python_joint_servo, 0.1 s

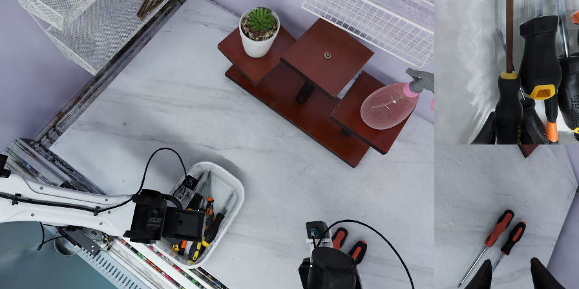R joints 30 59 39 -40 27 -22, 250 -240 130, 60 -17 -78, 52 -65 55, 43. L joints -62 85 44 -48 -4 -65, 115 106 31, 6 1 -100, 5 -100 -1, 26. Camera 148 -5 759, 26 17 -95, 57 -82 0
right.servo_j([0.528, 1.037, 0.685, -0.691, 0.479, -0.385])
right.gripper.move(0.043)
left.servo_j([-1.083, 1.481, 0.773, -0.836, -0.064, -1.137])
left.gripper.move(0.026)

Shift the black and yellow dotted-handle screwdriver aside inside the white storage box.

left.servo_j([-1.082, 1.482, 0.773, -0.835, -0.064, -1.138])
left.gripper.move(0.000)
